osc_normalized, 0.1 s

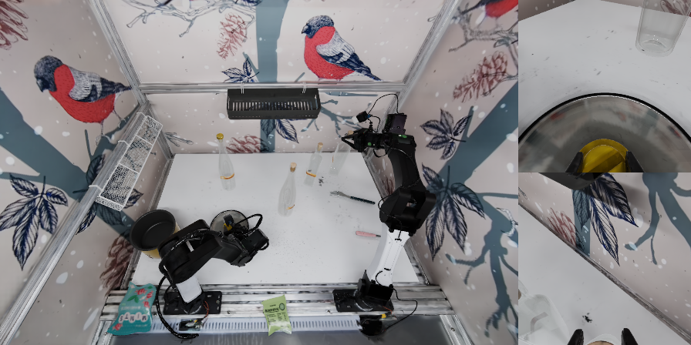R 560 -312 285, 66 63 -42, 70 -72 2, 27. L 278 194 39, 82 44 -36, 49 -87 3, 30. Camera -125 70 879, 64 -1 -77, -1 -100 0

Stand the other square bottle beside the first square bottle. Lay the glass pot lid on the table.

[-0.001, 0.002, -0.049, 0.002, 0.010, 0.005, 1.00, -0.003, -0.002, 0.004, -0.003, 0.007, -0.002, 1.00]
